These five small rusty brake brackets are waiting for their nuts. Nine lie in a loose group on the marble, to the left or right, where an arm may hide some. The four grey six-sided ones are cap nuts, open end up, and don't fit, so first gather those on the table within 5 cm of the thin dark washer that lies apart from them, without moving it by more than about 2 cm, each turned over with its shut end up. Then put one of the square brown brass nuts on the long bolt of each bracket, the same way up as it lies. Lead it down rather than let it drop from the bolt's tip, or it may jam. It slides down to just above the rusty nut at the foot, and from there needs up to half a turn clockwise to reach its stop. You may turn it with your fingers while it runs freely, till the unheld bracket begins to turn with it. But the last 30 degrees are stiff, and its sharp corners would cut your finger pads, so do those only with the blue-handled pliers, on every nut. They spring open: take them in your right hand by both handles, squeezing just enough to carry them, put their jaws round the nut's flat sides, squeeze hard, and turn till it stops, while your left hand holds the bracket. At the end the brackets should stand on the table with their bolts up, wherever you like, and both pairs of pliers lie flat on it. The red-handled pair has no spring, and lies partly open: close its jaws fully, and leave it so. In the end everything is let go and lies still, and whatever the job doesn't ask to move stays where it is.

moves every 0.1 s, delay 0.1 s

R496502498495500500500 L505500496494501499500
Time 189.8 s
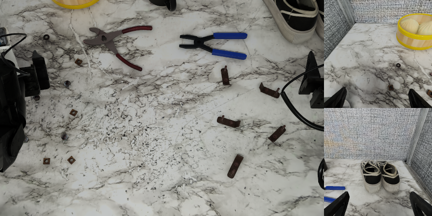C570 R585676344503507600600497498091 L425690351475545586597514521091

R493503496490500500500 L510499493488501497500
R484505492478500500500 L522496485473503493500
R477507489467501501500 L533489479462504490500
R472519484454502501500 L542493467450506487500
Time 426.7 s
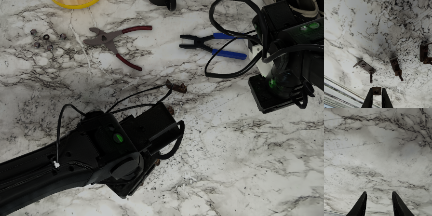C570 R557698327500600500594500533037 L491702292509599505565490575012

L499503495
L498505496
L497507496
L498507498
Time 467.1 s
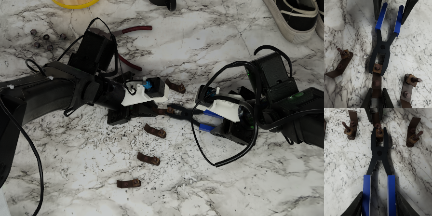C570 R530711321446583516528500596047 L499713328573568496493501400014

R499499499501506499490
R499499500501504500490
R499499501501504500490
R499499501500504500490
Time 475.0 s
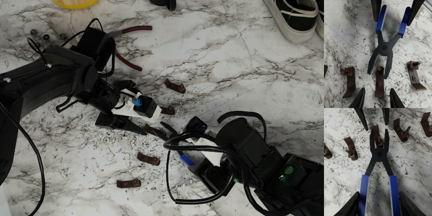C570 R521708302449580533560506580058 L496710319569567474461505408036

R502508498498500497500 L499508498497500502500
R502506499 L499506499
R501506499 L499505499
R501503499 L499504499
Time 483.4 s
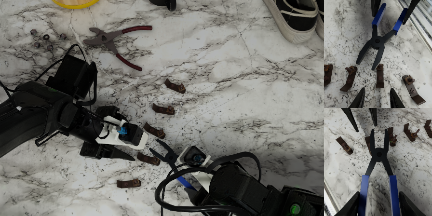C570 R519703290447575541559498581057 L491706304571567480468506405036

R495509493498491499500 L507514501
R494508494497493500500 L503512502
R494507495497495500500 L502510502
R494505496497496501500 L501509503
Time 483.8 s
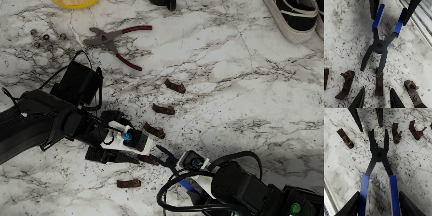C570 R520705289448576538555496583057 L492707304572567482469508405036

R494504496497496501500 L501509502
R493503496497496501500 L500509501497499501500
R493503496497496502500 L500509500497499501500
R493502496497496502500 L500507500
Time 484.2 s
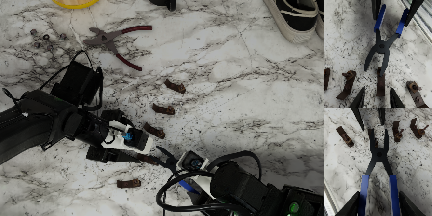C570 R520706289448577537555496584057 L493708304572567481469507405036

R494500497498497502500 L500503501
R495499498
R497499499
hold
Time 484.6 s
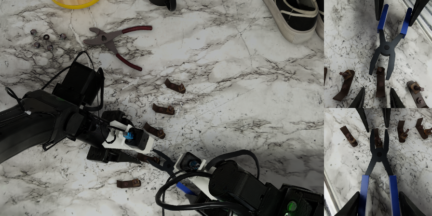C570 R519706288446577534553499585057 L493709304572567481470506405036

hold
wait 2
L500502499
R501499502 L499505499498500501500
R501499502 L499507498497500501500
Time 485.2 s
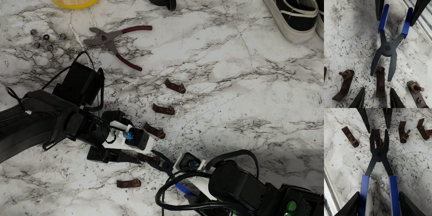C570 R518706288446577534552499585057 L493710304572567481470506405036

R501499503 L498508497497500501500
L499506497497500501500
L499505498
L499505498
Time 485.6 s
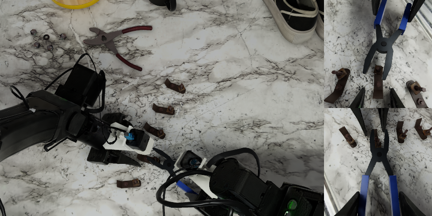C570 R519706289446577535553499585058 L492712303571568479470502405036

L499504498498500501500
L499502498
hold
hold
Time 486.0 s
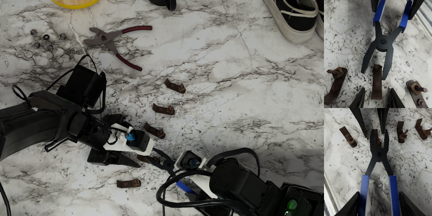C570 R519706289446577535553499585058 L492713303570568478469501405036

hold
R500502499500501499500
R501505499499501498500
R502509499498501497500
R503511499498501496500
R502510499498501497500
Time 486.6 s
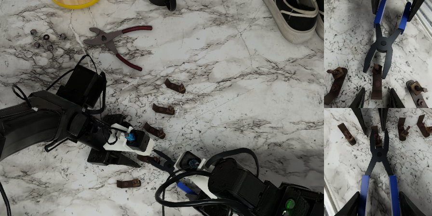C570 R519708289448579533553499585058 L492713303570568478470501405036

R502508499499501497500
R502506499
R501504499499501498500
R501503500
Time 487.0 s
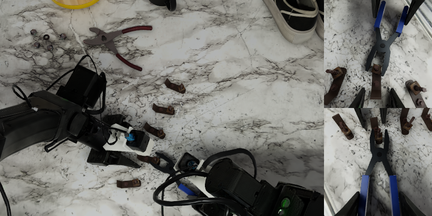C570 R520710288450581532553498585058 L492713303570568478470500405036

R501502500
hold
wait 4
R501502500
R501502499 L501500501501500499464
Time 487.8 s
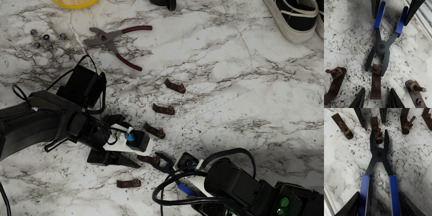C570 R520710288451581532553499585058 L492713303570568478470500405036

R501503499 L501500501501500499464
R501502500500500500490 L501500501501500500485
L500500501500500500487
L500500501500500500487
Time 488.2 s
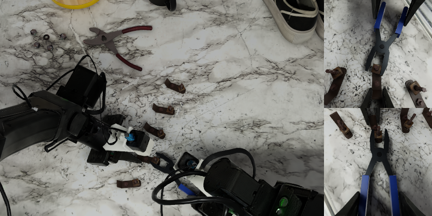C570 R520711288451581532553499585055 L492713303570568478470500405014

R501501500501500500479 L500499501500500500487
R501501500501500500479 L501499501
R501501500501500500485
R501501500501500500487
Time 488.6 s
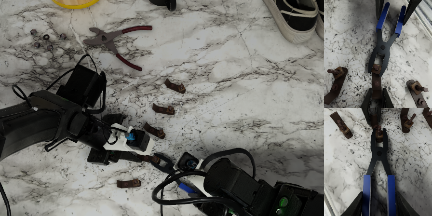C570 R520711288451581532553499585047 L492713303570568478470501405014

R501501500501500500487
R501501500500500500487
R503501502500503500490
R504502504500506500490
R504502502500510500490
R504502500500515499490 L500500498
R502502497500518499490 L500501497
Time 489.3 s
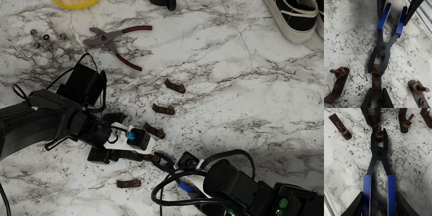C570 R520711288452581534557499582047 L492713304570568479470501405014

R500502495499520499490 L499501497
R499502494499522499490 L499501498
R499502494499522498490
R499502494499523498490
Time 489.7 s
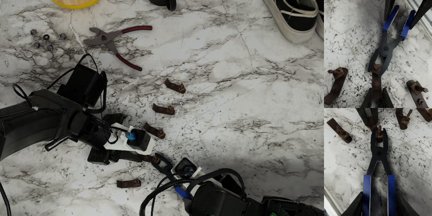C570 R517711284457580541569499572047 L492713303570568478469500405014

R499501494498522498490
R499501494498522498490
R499502494499522497490
R497502494499520497490
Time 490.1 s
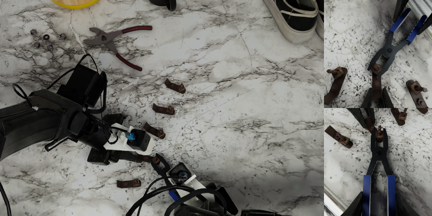C570 R514711281465581548581500559047 L492713303570568478469500405014

R495501493499518497490
R494501494499514498490
R493501494499510498490
R495500496498507499490
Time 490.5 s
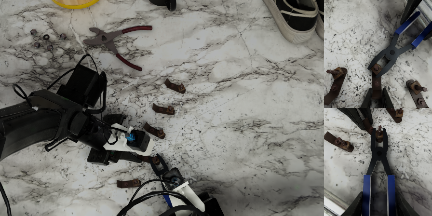C570 R511711279473581553587497548047 L492713303570568478468501405014

R497500497498505500490
R498500498497504501490
R498500498498503501490
R498500499498503501490
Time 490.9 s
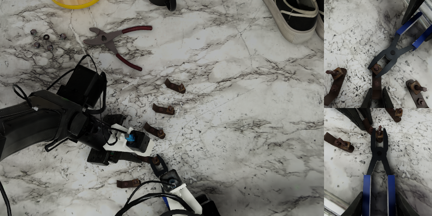C570 R511711279474581553588497547047 L492713303570568478468502405014

R498500499498503501490
R498500499498503500490
R499501499498502500490
hold
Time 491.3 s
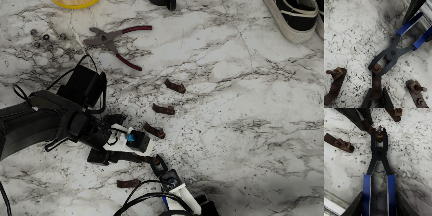C570 R510711279476581553589497545047 L492713303570568478469501405014

hold
hold
R500501499499501501508 L500500500500499500523
L500500500500499499523
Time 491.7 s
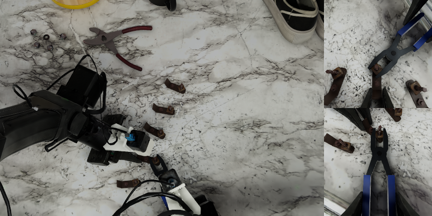C570 R510711279475581553590498545047 L492713303570568478470500405018

L500500500501501500518
R503500502502498498500 L500500501503503499500
R503499503503497497500 L500499502504503499500
R503499503503497497500 L500499503504503499500
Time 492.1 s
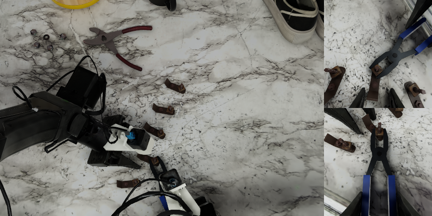C570 R509711278475582551590501543049 L492713302570567477472497404035

R503499502502498497500 L501499502504503500500
R503499502502498498500 L501499502503502500500
R503499502 L500499502
R502499502 L500499503
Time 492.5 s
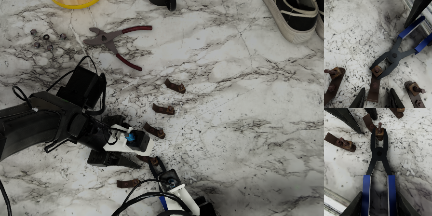C570 R509711278475582551589500545049 L492713302570567477470499405035

R502499502 L500499503
R502499502501500500508
R502499501
R502499501
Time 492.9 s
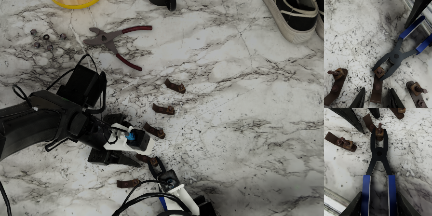C570 R510711278475582551589499546051 L492713303571567478470501405035

R502499501
hold
hold
R499496500
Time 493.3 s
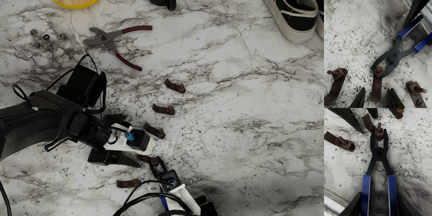C570 R510711278475582552589499545051 L492713303570567478470500405035

R498494500500501502500
R496488500500501505508 L501496502502500499500
R494483500500501507500 L501491503504500498500
R493478500500500509500 L503482505507500497500
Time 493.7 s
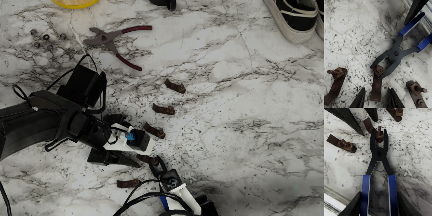C570 R509708278472581552589502545053 L492713303570568478470501405035

R493476500500500509500 L504475507510500495500
R491477498500497509509 L504474508510499495500
R489479497501495508500 L503478507508498496500
R486486496502485504500 L497488501502495499500
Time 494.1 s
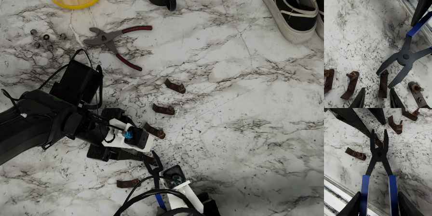C570 R507701279463577553588510546056 L493705305574566485470513405035

R484492494502477501500 L493496495497491501500
R487498498503467499508 L482502482492486503500
R489499500504459499500 L475505469489482503500
R491498503505453500500 L472502464489480502500
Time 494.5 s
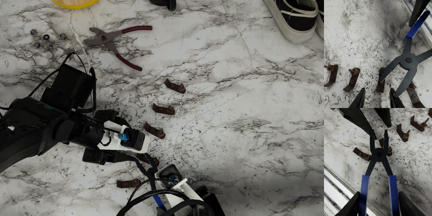C570 R508700281456577547576505564057 L489704301573568490479508403035

R490496502506449501500 L471500467490478501500
R490495501507446501500 L476499480496479499500
R490494499507444502500 L481499488499480497500
R492494499507444502500 L492505497502486497500
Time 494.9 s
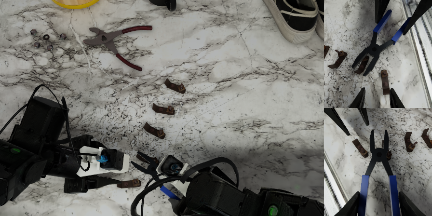C570 R512702287446578531546497589057 L481702291575566503498506400035

R493494498507444503500 L501509504504490496500
R493494500506447503500 L507516504502495497500
R491492503505450503500 L510519502502497498500
R488489509503458505500 L509516500501499499500
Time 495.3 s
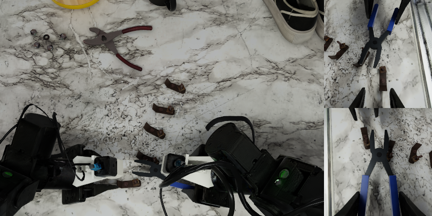C570 R515703293441580512507490599057 L481706290575565508505506400035

R486489511501465506500 L507512500501499499500
R487494504498474505500 L505506503
R489500496495480504500 L503504503
R491504489493486503500 L502503502
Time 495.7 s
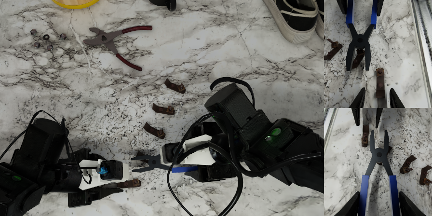C570 R513702300440580502483486598057 L482709290575565508505506400035

R492506488491490503500 L501502501
R491503489492493504500 L501503500
R490500491492495505500 L501503499
R490496492493496506500 L501503499
